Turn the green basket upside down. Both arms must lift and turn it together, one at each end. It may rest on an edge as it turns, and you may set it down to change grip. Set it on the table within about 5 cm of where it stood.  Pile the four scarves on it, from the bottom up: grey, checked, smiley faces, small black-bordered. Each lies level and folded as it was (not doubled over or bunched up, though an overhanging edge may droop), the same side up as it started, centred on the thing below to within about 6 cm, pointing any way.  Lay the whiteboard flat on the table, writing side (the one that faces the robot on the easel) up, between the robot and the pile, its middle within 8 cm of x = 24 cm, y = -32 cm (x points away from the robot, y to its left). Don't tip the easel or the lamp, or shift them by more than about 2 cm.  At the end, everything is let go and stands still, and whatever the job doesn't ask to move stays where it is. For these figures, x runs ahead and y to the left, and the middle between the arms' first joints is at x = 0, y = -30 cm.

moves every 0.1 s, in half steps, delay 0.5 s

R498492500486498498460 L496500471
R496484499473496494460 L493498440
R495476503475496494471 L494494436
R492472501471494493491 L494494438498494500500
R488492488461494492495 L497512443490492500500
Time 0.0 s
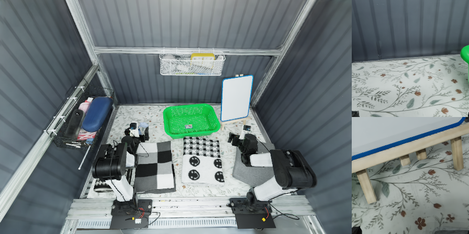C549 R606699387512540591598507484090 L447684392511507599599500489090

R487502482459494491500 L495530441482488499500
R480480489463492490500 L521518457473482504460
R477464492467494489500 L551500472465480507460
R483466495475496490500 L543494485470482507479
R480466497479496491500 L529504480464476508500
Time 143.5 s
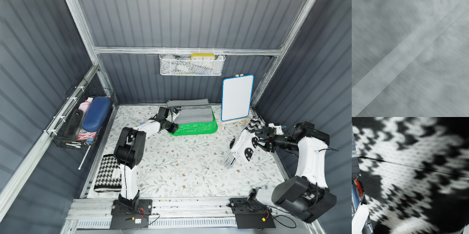C549 R597651351433550554538586467050 L500700405542575551577501436067

L503498496
L505498497
L505498497
L505498497
hold
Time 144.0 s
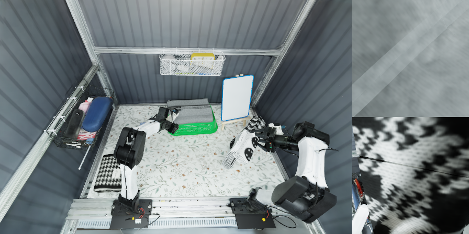C549 R597651351433550554538586467050 L500700405542575551577500437067

hold
hold
hold
R505500509504504501490
R512500516506508501490
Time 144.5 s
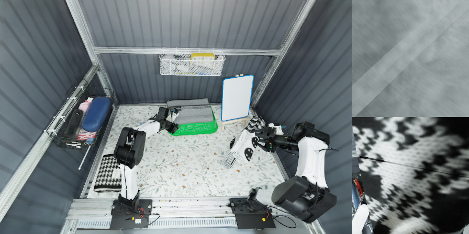C549 R597651351433550554538586467050 L500700405542575551577499437067

R522502528508516501490
R529502535512522504490
R541502547515530506490
R549498558521536507490
R558500568525544508490
R565500575527548506490
R570502582530552505490
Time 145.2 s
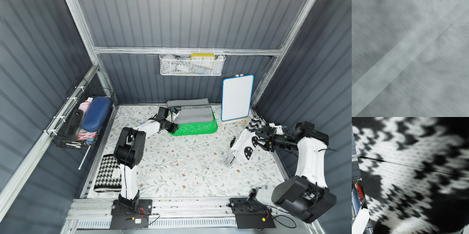C549 R599652353435550557537587466050 L500700405543575551577499436067

R577502587530554503490
R582500594531558499490
R584494598533560495490
R568474584532548489490
R572468584534550489490
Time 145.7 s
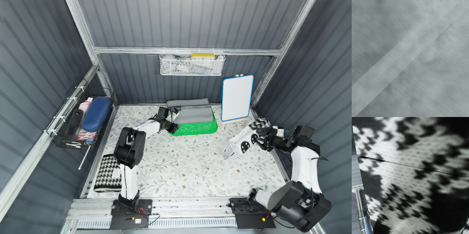C549 R606658361447543573522590463050 L500700405543575551577499436067

R579464588536554488490
R572476584534552487490
R563482577530548489490
R549476562528538488490
R540466555529530486490
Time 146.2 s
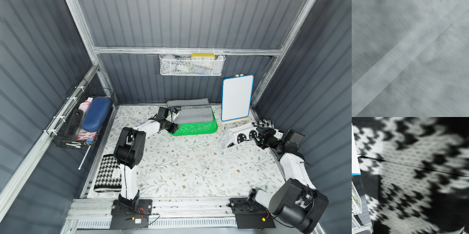C549 R615667374468536588505593464050 L500700405543575551577499436067

R533470532525522486490
R529482511521518485490
R526500488514514486490
R524516474510512485490
R523526457498512488490
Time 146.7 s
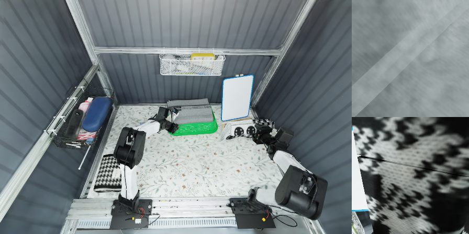C549 R620674384483535592498594465050 L500700405543575551577499436067

R525524445492510487490
R523522445488510488490
R518532436482508489490
R516544428475506490490
R516540440479506491490
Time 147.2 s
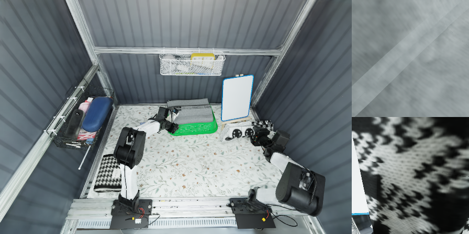C549 R620681381485536592498593464050 L500700405543575551577499436067

R514544435475506490490
R515550430473504490490
R513542443477504490490
R512546439475502490490
R510550435473502490490
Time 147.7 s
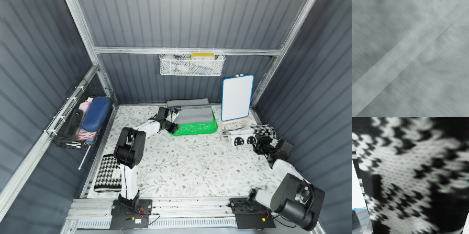C549 R621686369487545588500589454050 L500700405543575551577499436067

R514554427470502487490
R518558426468504487490
R517562430466504486490
R516562438468504487490
R514550450474502488490
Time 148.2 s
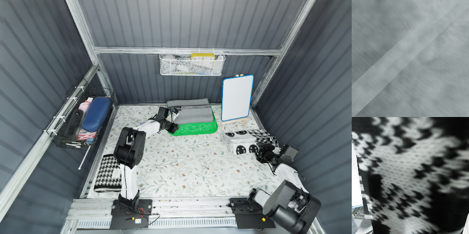C549 R623692359489557582502582443050 L500700405543575551577499436067

R515548456476504488490
R515550456473506490490
R515552458473506492490
R513550459475506494490
R512546465477506492490
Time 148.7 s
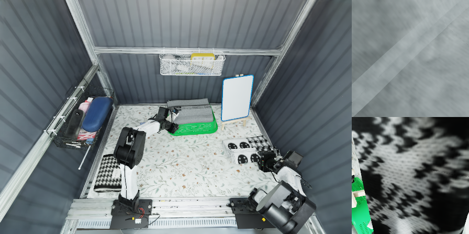C549 R624699348490568572505573432050 L500700405543575551577499436067

R511542469479506493490
R513538472481506493490
R513538472483506493490
R513536472483506493490
R514530476485506492490
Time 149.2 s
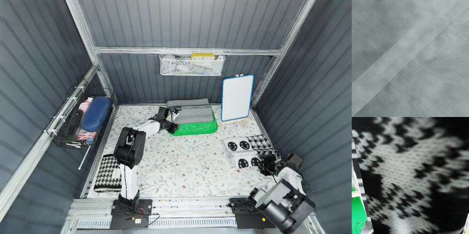C549 R625703344491573567505568427050 L500700405543575551577499436067

R513524480487504492490
R513522482487504492490
R513522482487506492490
R513522484487506492490
R513520484489506492490
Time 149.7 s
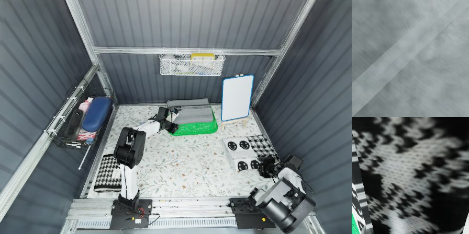C549 R625706341491577564504564424050 L500700405543575551577499436067

R512518486489504492490
R511512492493504495490
R511506496497502495490
R506502499
R506498501
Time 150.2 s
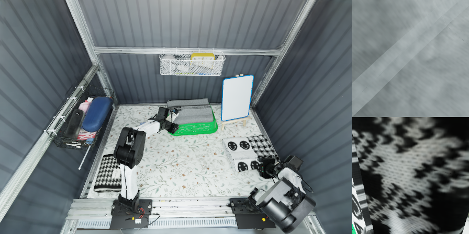C549 R625708340492578562505562422050 L500700405543575551577499436067

R504498503
R504496503
R502496502
R501496504
R501496504
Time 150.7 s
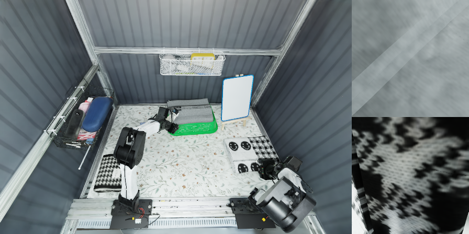C549 R626709339495581559505559419050 L500700405543575550577499436067

R501496504
R499498504
hold
hold
hold
hold
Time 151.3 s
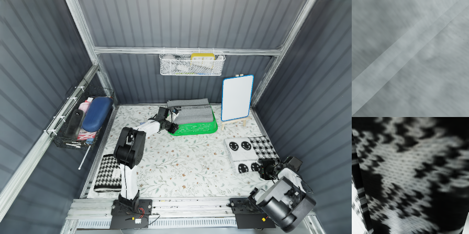C549 R627709339495581559505559420050 L500700405543575550577499436067

hold
R499496504500502502539
R499492508500504502539
R496488512497502504525
R494486513
R491488494495494503500
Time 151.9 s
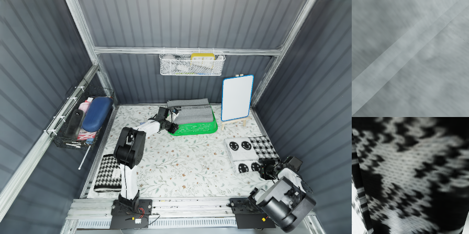C549 R627709339496580559505560420050 L500700405543575550577499436067

R488492476493492503500
R482490449493492507500
R477484429493490509500
R490458434495496505500
R503434446498498500500
